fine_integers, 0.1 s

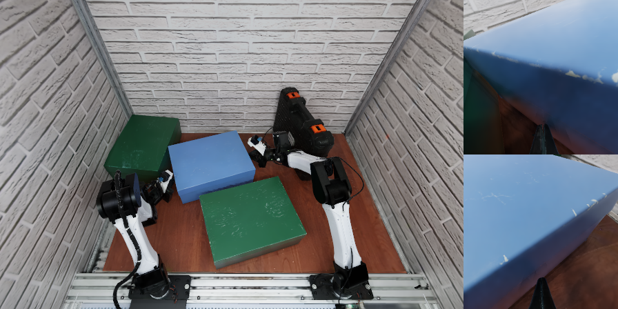R 540 -16 60, 29 85 -45, 94 -33 -1, 0. L 413 328 42, 85 -47 -24, -51 -83 -22, 0. Camera -121 73 883, 63 -1 -78, 0 -100 1
53966,-1599,5998,-18374,-12932,-11254,0,41289,32775,4183,21941,-8356,18243,0

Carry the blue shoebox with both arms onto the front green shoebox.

51574,842,5098,-17472,-13190,-10689,0,41154,31037,4782,21233,-8778,18188,0
